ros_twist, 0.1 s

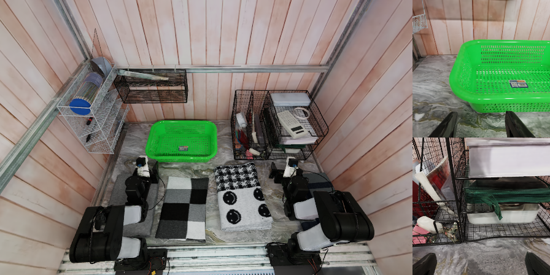R 356 -332 103, 97 -11 -19, -12 -99 0, 88. L 365 297 126, 98 -7 -16, -6 -100 2, 47. Camera -102 48 885, 63 -1 -77, -2 -100 0

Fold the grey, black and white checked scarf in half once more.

right_twist: {linear: {x: 0.000, y: 0.000, z: 0.000}, angular: {x: 0.00, y: 0.00, z: 0.00}}
right_gripper: {position: 0.088}
left_twist: {linear: {x: -0.007, y: -0.078, z: -0.007}, angular: {x: 0.44, y: 0.38, z: -0.47}}
left_gripper: {position: 0.045}
